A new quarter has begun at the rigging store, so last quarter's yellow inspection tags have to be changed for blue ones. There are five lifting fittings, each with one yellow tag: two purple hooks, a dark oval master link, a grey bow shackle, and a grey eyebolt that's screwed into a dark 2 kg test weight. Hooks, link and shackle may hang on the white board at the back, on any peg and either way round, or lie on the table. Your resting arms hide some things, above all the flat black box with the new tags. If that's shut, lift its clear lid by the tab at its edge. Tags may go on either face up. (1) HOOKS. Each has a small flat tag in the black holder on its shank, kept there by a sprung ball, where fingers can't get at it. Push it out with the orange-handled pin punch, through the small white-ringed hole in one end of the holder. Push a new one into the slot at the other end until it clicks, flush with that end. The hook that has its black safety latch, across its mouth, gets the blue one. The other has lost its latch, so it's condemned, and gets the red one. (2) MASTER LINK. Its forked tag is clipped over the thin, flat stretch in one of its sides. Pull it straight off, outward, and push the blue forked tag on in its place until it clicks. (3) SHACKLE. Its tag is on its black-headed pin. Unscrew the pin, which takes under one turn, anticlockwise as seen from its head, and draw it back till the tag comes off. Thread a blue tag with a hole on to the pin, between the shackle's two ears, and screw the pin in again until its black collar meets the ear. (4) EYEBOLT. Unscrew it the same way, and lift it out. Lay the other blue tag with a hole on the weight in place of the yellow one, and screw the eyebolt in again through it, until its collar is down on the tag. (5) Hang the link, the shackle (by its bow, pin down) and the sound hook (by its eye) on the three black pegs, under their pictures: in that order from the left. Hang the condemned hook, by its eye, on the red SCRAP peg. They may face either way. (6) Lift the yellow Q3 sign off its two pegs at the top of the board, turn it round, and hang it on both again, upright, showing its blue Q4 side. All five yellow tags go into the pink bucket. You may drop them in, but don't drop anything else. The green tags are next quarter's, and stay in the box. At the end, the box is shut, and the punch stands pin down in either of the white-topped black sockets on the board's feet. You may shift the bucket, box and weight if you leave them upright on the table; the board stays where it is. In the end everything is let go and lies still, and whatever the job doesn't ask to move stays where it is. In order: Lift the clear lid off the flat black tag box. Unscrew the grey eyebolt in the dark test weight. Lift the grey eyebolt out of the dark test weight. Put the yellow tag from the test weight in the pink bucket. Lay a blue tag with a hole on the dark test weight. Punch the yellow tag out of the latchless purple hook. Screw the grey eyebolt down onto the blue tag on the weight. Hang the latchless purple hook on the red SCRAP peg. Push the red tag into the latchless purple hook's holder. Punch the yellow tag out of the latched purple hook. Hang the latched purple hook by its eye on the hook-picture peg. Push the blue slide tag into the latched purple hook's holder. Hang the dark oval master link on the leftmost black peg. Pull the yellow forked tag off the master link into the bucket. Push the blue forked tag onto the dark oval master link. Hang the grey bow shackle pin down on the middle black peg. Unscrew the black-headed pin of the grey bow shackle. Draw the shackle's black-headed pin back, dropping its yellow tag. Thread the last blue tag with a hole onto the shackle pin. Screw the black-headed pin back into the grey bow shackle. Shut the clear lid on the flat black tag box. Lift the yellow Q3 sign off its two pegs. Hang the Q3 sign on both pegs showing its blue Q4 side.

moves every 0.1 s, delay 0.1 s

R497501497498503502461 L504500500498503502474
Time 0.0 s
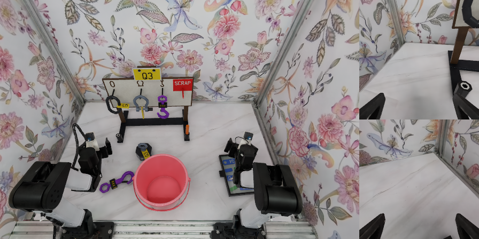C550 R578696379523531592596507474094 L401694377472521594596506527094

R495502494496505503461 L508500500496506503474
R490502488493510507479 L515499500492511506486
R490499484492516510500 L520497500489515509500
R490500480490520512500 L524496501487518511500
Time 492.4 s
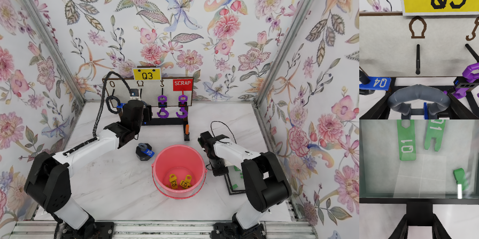C550 R552713345533594505513501401031 L457656400497533594600499503075

R500531498498504504500
R501525498498504503500
R502518498498504502500
R502518496497504502500
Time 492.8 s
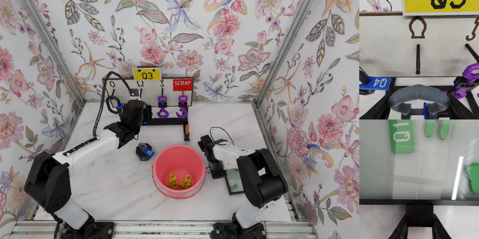C550 R552717345531595505513501401031 L457656400497533594600499503075

R502518496497503501500
R502518496497503501500
R502517496497503501525
R502517496497503501525
R502513496497503501515
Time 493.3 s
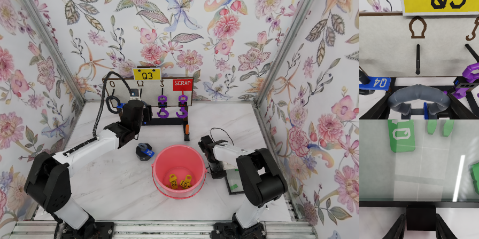C550 R552720346529596505511502401055 L457656400497533594600499503075

R502507495497502500500
R502507494496502500500
R502507494496502500500
R495485493496501499500
R488464492496501499500
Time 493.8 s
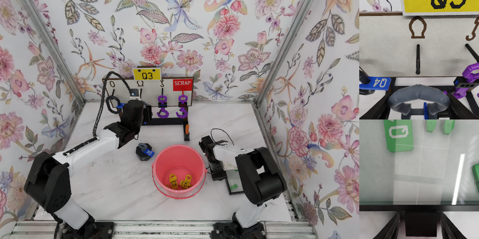C550 R552720346529596505510502401055 L457656400497533594600499503075

R488465494497501499500
R492471495
R501483490497501498500
R503488489496501498500
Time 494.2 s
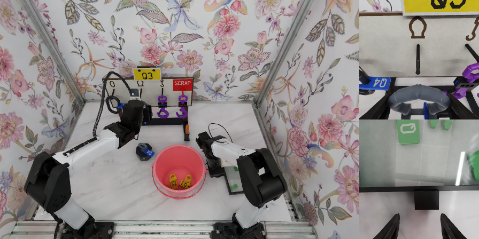C550 R549714346528596504509501400055 L457656400497533594600499503075

R502489493
R501489494
R500489496
R500491498
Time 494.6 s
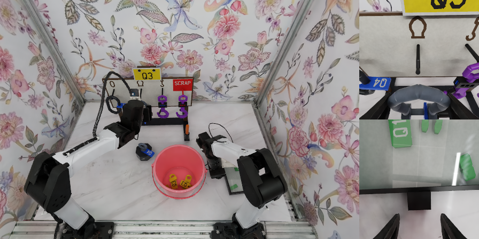C550 R549712345529596502509499400055 L457656400497533594600499503075

R500495498
hold
hold
hold
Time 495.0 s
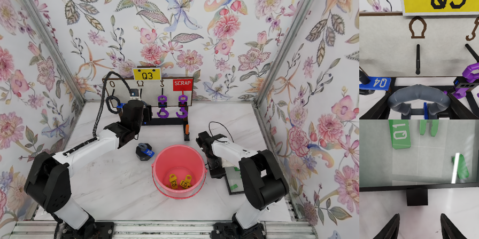C550 R549711344529596501509499400055 L457656400497533594600499503075

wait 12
R502496504501496502500 L498498505
R503490506501493504500 L497497509500499501490
R503481509502487507500 L498494516
R503473512502481510500 L497492523
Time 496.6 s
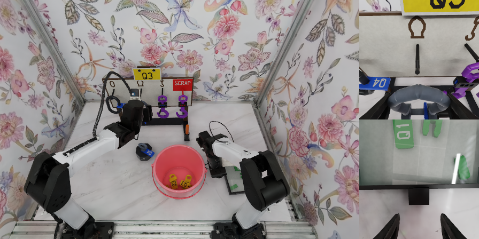C550 R550709345527596504513501401055 L457655400498533594600499503075

R500470513503477512500 L497495529
R497470512502474513500 L497504530498499503490
R495472509502472512500 L499513527497500503490
R493474508502471512500 L500515525497500503490
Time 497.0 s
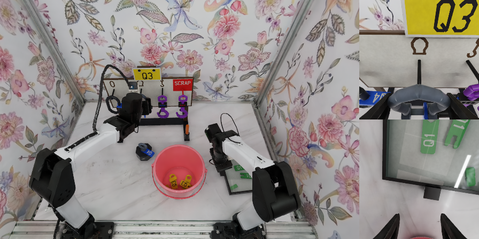C550 R550699350515598514532509406055 L456652408497531595600498504075

R491474507503470511500 L500517519497500503490
R490474507504470511500 L500517515498500502490
R488475507506470510500 L500518511
R487475507508471510500 L499520509
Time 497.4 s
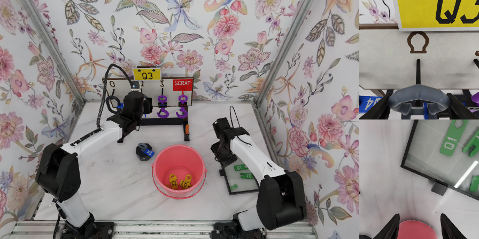C550 R549692353502598520554516417055 L457655410497533594600499504075

R486475507509471510500 L499521509
R485474508510471509500 L498524508
R484474508512471509500 L498521509
R483475508513471508500 L498517508
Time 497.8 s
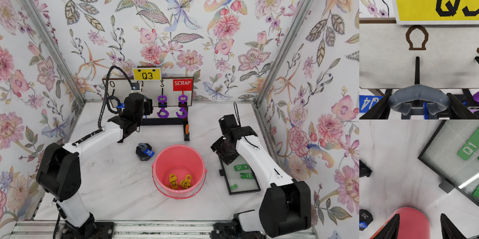C550 R546686354489596527571526434055 L457657410497532595600499503075

R483475508514472508500 L498515508
R482474509515472508500 L498514508
R481473510517472508500 L498515508499500502516
R481472511519473508500 L498515508498500502516
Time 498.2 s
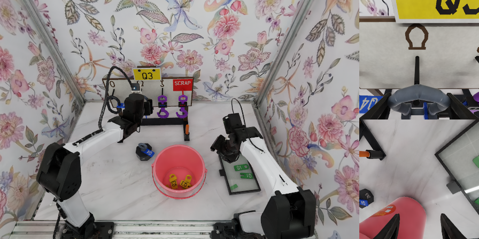C550 R543681354477592531583535456055 L457657411497531595600498503075

R480471511520473507500 L498514506498500502515
R480471511521473507500 L499515503497500503500
R479473510522473506500 L500512501497500502500
R480473509522474506500 L500509499497500502500
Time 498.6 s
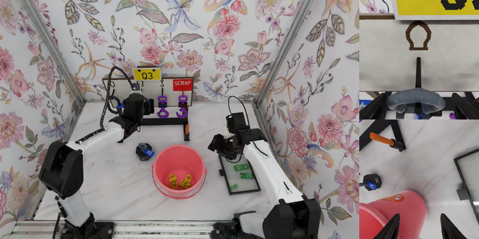C550 R538675355466586537588543481055 L456659413497531595600499504089

R479474507523474506500 L500506499
R478476505523474506500 L500505498
R478479504523474505500 L501501486
R478480503523474504500 L503497474
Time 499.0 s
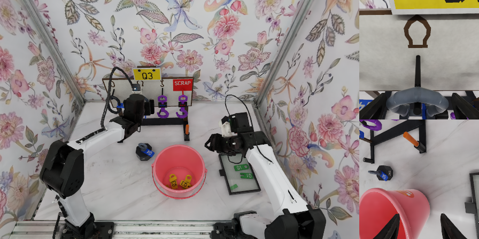C550 R534668355455578543588546509055 L456660413496532595600500504089

R478480502524475504500 L503491463
R478479502524475504500 L503476458
R478479501525476504500 L501469469505499497500
R477478500526476503500 L498474482505498497500
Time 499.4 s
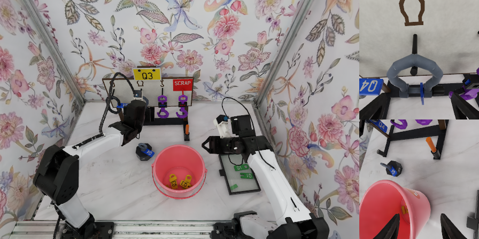C550 R530664354445570547584543533055 L458661402498535594600503501089

R476479499527476503500 L497485492503498497500
R476478498527476503500 L497492495501498498500
R477478498528477503500 L498492495501498498500
R477478497528477502500 L498491495501498498500
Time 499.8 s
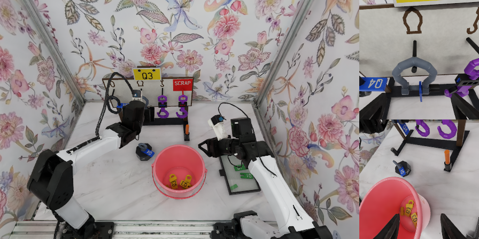C550 R525661353437560549576534556055 L457659401498534594600503501089

R478478496529478502500 L498491496502498498500
R478478496529478502500 L498490497502498498500
R479479495529479502500 L499491498
R479478495530479502500 L500495499
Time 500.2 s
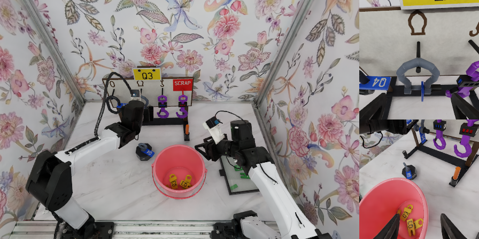C550 R520657351429551549565519574055 L456657401496533594600501504089

R479479494530479501500 L501499500
R480478493531480501500 L502500500
R481479492531480501500 L502500500
R481480491531481501500 L502499500
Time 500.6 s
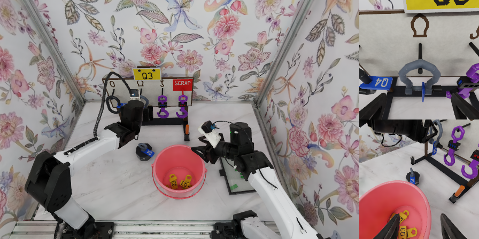C550 R516654348422541548552499585055 L456657401496533594600501504089

R482480491532481501500
R482480490532482501500
R483480490532483501500
R483480489532483501500
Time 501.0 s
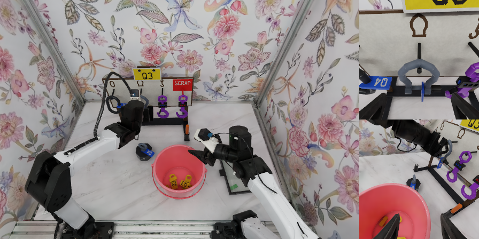C550 R512652345417531546540477589055 L456657400496533594600501504090

R484481488533483501500
R485482488533484501500
R486483487533485500500
R486482487533485500500
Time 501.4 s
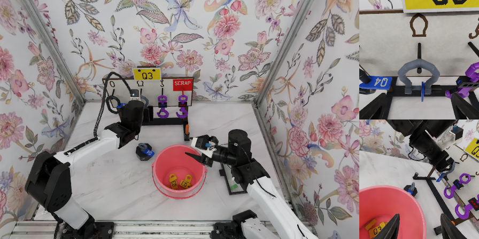C550 R508650342412522542529455584055 L456657400496533594600501504090

R487483487534485500500
R488485486534486501500
R489486486533486501500
R489486485534487501500
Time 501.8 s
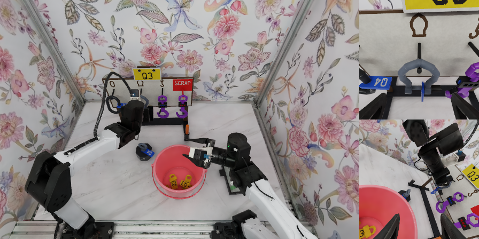C550 R505648340408513537519434572055 L456657400496533594600501504090

R490484485534487501500
R490486485534488501500
R491487485534488501500
R492489485535489501500
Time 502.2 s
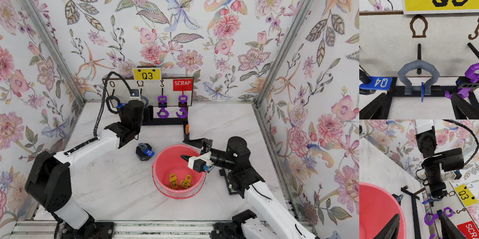C550 R503646337405505531513417554055 L456657401496533594600501504090

R492490485535489500500
R493491486534489500500
R493493486534490500500
R494495486533490501500
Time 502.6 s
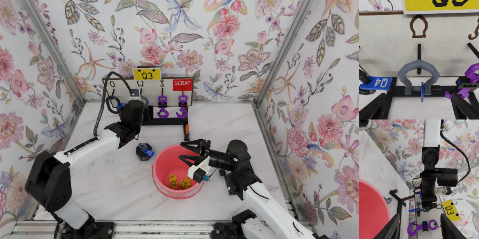C550 R501645334403498525509405529055 L456657401496533594600501504090

R495496487529491501500
R496495489526492501500
R497494490519494501500
R498496492513495501500
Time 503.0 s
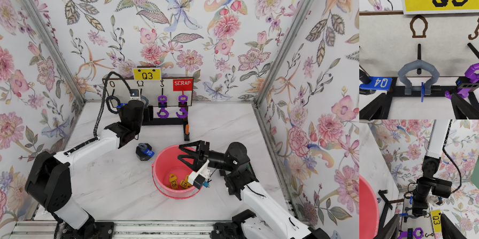C550 R500644332402494519508401509055 L456657401496533594600501504090

R499499493509496501500
R499500494506496500500
R499502495505496500500
R499502495504497500500
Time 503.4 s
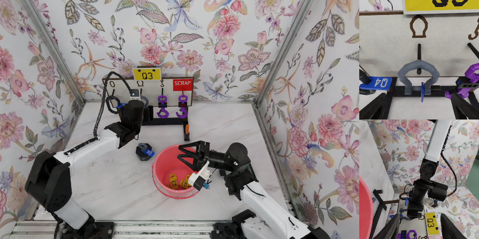C550 R500643331402493517508400504055 L456657401496533594600501504090

R499502496503497500500
R500501497
hold
hold
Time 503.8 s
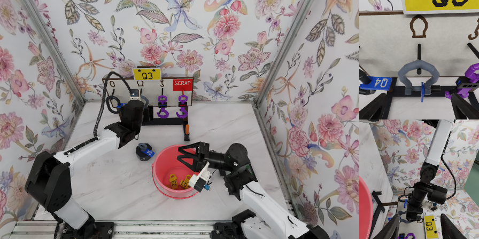C550 R500644330401492514508400501055 L456657401496533594600501504090

hold
hold
hold
hold
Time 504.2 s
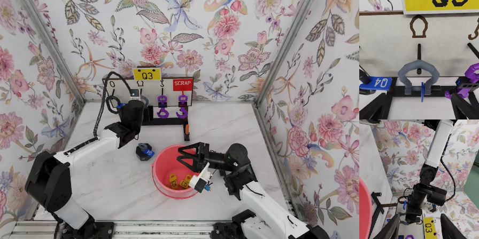C550 R499644330401492513508400501055 L456657401496533594600501504090

hold
L500496502501500496505
L500492503501499493505
L502484505503498486500
L504478506504497480500
